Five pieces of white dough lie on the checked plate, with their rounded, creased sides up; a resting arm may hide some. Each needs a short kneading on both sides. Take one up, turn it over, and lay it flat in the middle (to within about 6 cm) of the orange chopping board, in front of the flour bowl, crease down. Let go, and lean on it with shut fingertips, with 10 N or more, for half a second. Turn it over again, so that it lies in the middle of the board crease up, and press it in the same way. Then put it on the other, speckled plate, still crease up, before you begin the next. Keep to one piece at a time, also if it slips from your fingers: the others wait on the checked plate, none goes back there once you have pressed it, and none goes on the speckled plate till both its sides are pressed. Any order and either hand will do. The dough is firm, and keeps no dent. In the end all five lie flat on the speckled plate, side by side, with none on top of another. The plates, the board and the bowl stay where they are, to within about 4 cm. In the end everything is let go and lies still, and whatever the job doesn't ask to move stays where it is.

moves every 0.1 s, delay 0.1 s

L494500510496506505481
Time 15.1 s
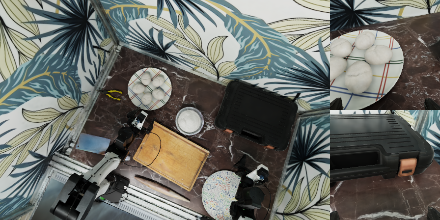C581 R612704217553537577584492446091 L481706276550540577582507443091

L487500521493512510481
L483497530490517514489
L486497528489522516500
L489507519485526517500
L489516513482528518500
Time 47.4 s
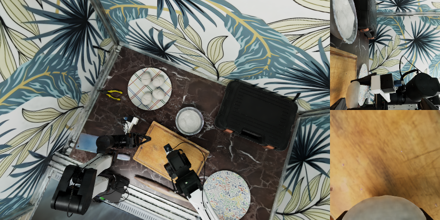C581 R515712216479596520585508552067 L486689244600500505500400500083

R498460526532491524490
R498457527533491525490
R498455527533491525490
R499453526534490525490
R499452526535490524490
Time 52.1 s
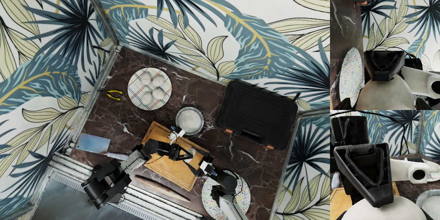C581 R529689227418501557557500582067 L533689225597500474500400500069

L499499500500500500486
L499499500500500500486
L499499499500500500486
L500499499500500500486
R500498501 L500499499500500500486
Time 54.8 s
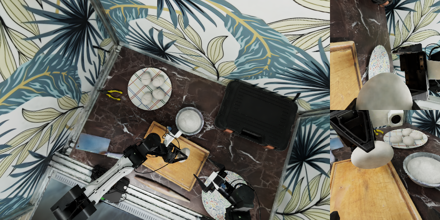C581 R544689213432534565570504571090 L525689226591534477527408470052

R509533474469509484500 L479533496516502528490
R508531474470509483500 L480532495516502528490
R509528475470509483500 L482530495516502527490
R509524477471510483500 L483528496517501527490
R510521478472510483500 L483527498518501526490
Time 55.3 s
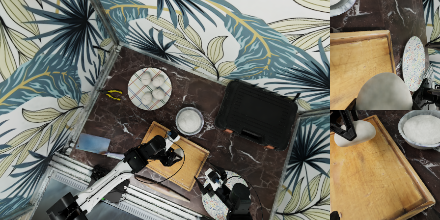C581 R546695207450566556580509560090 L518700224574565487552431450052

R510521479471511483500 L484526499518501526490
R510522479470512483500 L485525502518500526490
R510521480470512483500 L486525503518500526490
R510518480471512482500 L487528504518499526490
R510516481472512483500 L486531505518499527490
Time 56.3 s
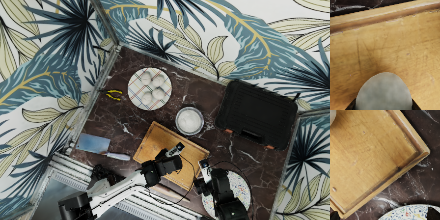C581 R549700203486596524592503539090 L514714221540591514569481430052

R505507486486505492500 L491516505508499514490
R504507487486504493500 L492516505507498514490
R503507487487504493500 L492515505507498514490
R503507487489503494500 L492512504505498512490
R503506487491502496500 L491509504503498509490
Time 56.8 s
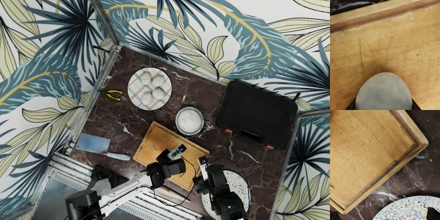C581 R549700203493599516594501535090 L514718222531592522569493428052

R502506488492501497500 L491506504502498508490
R502506489493501497500 L492506503501498507490
R501506491493501498500 L492506503501498507490
R501505492495501498500 L492506502501498507490
R501503494496500499500 L493506502501498507490
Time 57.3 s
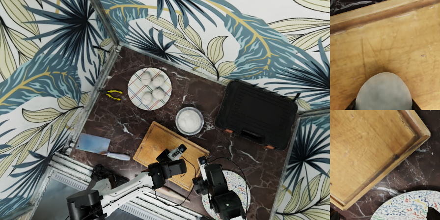C581 R550701201496599510594501533090 L514718222529593523570496429052

R500500497 L494505501500499505490
L496503500500499503490
L498501499
L498501499
hold
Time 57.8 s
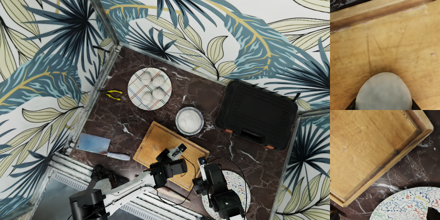C581 R550701199497600508594501533090 L512719223524594525571501429052

hold
hold
R500501500501500500493 L499501499500500500528
R500500500501500500493 L500501499500500500528
R500501500501500500486 L498493497500500500519
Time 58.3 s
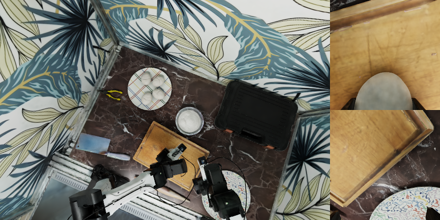C581 R550702199497600508594501533087 L512719223524594525571500429069

R500501500501500500486 L495485495
R500501500501500500486 L492472493
R500501500501500500486 L491459492
R500501499500500500486 L489453501
R501501498500500500486 L484456510501497499500
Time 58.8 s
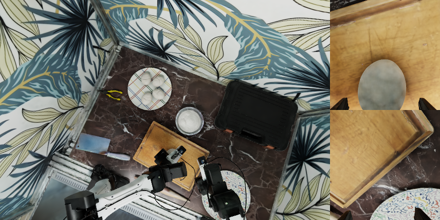C581 R550702200496600508594501533059 L511710220525594525570500429079

R501500498500500500486 L478467521500496501500
R501500499500500500486 L474475528500496502500
R500498500500500500486 L474482533500498501500
R500498500501500500486 L477485532500500500500
R500498500500500500486 L481488532500501499500
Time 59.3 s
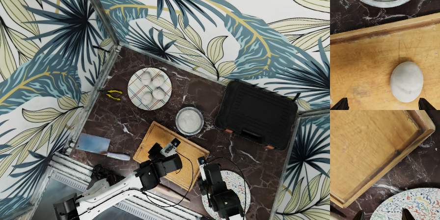C581 R550702199497600508594501533033 L502701232521594528577502436079

R500498500500500500486 L485490532501502498500
R489500507500499500486 L487492532501502497500
R478502514499497500487 L489493533501502497500
R468502521498496499489 L491495534501502496500
R465503524497497499492 L494496535502502496500
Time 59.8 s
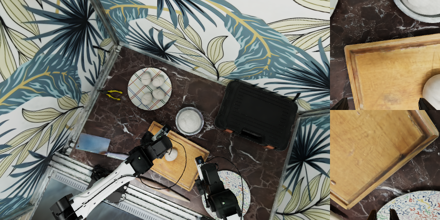C581 R546702201496600509593500536010 L495700244519594529580502440079

R466502522496498499495 L495501535502502496500
R468500520496498498500 L495503534501502497500
R468500519496498498500 L495503535502502496500
R468500518495498498500 L496502535502502496500
R469502517494497497500 L496502534503502496500
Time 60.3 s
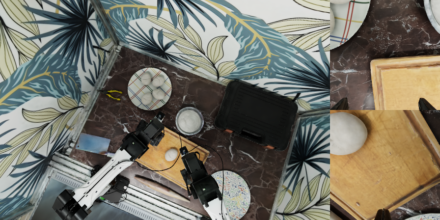C581 R531700212496600508591501542000 L489702258517594530583503444079

R469503517494497497500 L497502534503502496500
R470506516494497497500 L497503534503502496500
R470509514493497496500 L496503534503501496500
R473518512493497496500 L496503533503501496500
R476526510493497496500 L496503532503501496500
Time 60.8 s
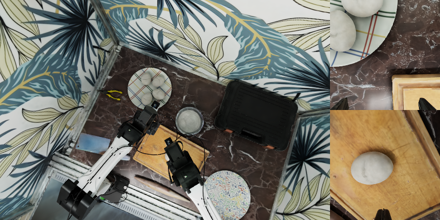C581 R517699221496600506588501548000 L484705270517593532585503448079

R488533503493499496500 L497503531503501495500
R496536500495500497500 L497503531503501495500
R500534499496501498500 L497503530503500496500
R500534500498501498500 L497503529503500496500
R502537498495501497500 L498503528503500496500
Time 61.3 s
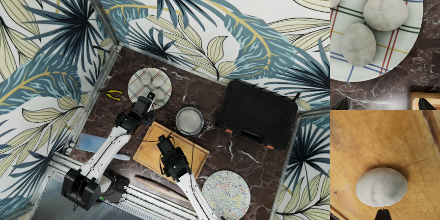C581 R512709222499600501587501550000 L480708280516593534588502452079

R504543494492501495500 L497503527503500496500
R507549489489501494500 L497503526503500496500
R510553485487501492500 L497503525503500496500
R511557482485501491500 L498502523503500496500
R513561479484501490500 L498502522503500496500
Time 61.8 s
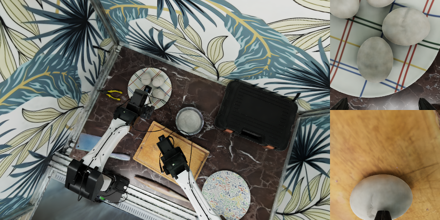C581 R512713222500600499587501550000 L477710288515592535590502456079

R513560479484501491500 L499501519503500496500
R513559480484501491500 L500501517503499496500
R513559480484501491500 L501500513503500497500
R513559480484501491500 L503499510502501497500
R513559480484501491500 L503498509502501497500
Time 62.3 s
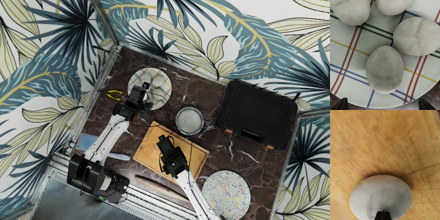C581 R512714222500600499587501550000 L476712293515592537591502458079

R513559480484501491500 L503497508502501497500
R509545486488501493500 L502498507502501497500
R506532492492501495500 L502499506502501497500
R505530493493501496500 L502499505502501497500
R503520497496501498500 L502500503
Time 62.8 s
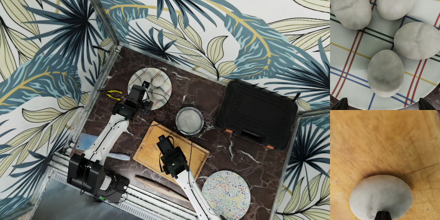C581 R512713222500600499587501550000 L476711294516591538591501459079

R501511500498501499500 L502501501
R499504503500501500500
R499502504501501501500 L500502499
R498497504503501502500 L499503498
R498493504505501503500 L498503498
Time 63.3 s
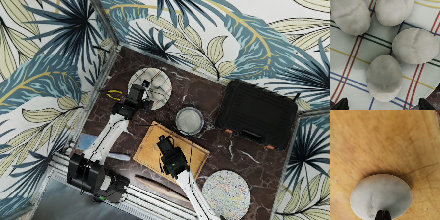C581 R512713222500600500587501550000 L477710295519590539591500458079

R499491503506501504500 L498502498
R499489504506501504500 L498502498
R498487504506501504500 L499502498
R499489502508500505500 L499502498
R501492498509500505500 L499502498
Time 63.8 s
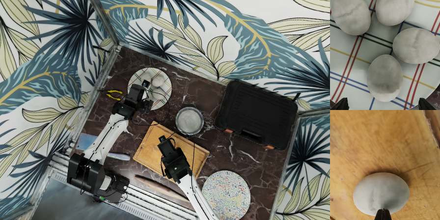C581 R512710222496600506587501550000 L476711295519590539591500458079

R502493497510500506500 L499501498
R499492503509500505500
R496494507507500504500
R495496508505500503500
R497499505503500502500
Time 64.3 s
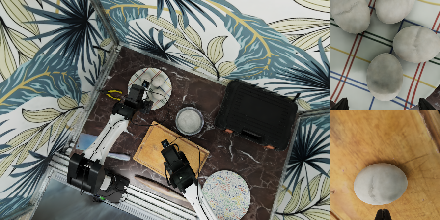C581 R514708220492599513587501549000 L476711295518590539591500458079

R498499503
R498498502
R499498502
R499498501
hold
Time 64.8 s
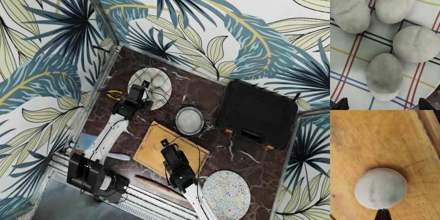C581 R513708221491599514587501549000 L476711295518590539591500458079

hold
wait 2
R499503499500500500540
R499506499500500500540
R498509500500500500540
R498509501500500500540
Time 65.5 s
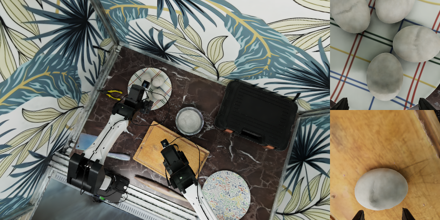C581 R513709221491599515587501550046 L476711295518590539591500458079

R497509502500501500540
R497511502500501500526
R497517502499501499510
R498521502
R498523503
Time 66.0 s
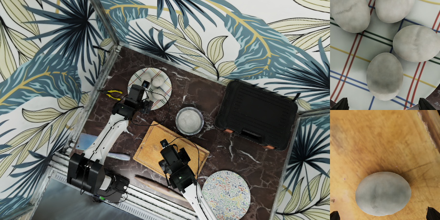C581 R512711222490598516587501550090 L476711295518590539591500458079

R499525502
R500526502497501498500
R500527501497501498500
R500527501497501498500
R500527501497501498500
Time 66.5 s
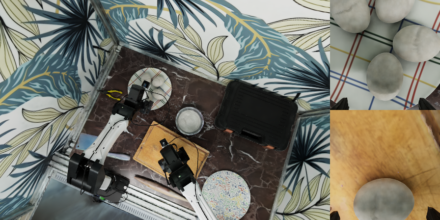C581 R511713222489598517587501550090 L476711295518590539591500458079

R500524501497501498500
R501521501497501498500
R501519500497500498500
R502518499496501498500
R502518498496501497500
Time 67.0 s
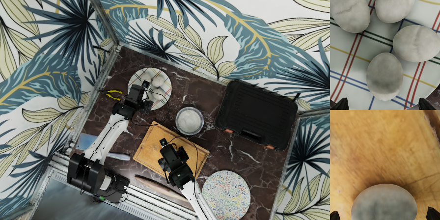C581 R511715223489598518587501550090 L476711295518590539591500458079

R502518498496500497500
R502515499497500498500
R502508500
hold
hold
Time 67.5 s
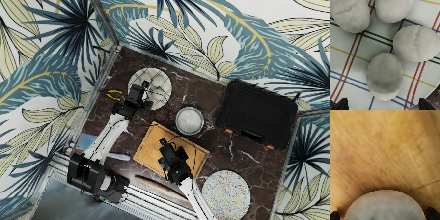C581 R511720222491599515587501550090 L476711295518590539591500458079

hold
hold
R501500500500500500493
R501500500500500500493
R500499500500500500486
R500499500500500500486
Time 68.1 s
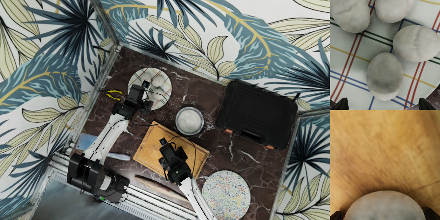C581 R511720222491599515587501550082 L476711295518590539591500458079

R500499500500500500486
R500499500500500500486
R500499500500500500486
R500499500500500500486
R500499500500500500486
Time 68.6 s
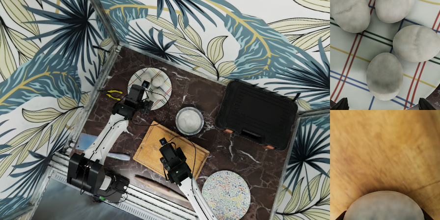C581 R511720222491599515587501550068 L476711295518590539591500458079

R500499500500500500493
R500499500500500500493
R500499500500500500493
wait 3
R500487500500501500490
R500474500
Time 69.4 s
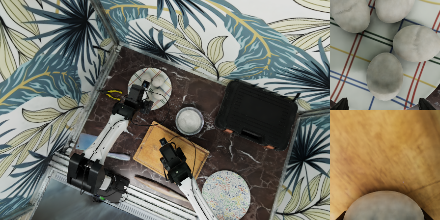C581 R511720222491599515587501550068 L476711295518590539591500458079

R508468493501502500490
R517465487502503501490
R525468479502503501490
R530472473502503501490
R532479473502503501490
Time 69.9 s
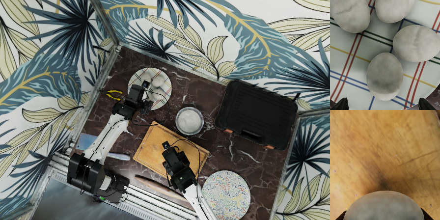C581 R516713217492599513587500549068 L476711295518590539591500458079

R532484473502503501490
R531486475502502501490
R530486476503502502490
R529487476503501502490
R529489476503501502490
